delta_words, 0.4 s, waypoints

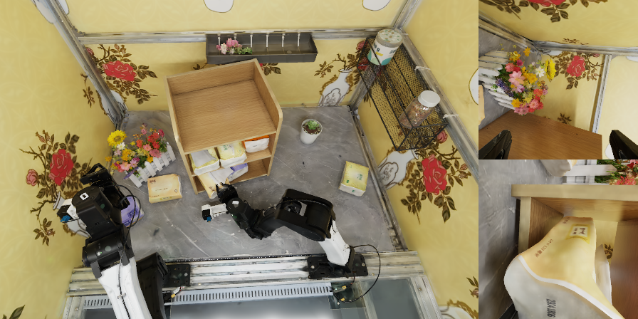R -71 914 407, -53 28 80, -17 -96 22, 46. L -370 644 313, -41 36 84, -16 -93 32, 88. Camera 977, 0 86 51, 100 0 0

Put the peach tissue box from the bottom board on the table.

R right 47 up 42 near 113 ccw 5 close 5 L right 0 tipaway 0 open 1
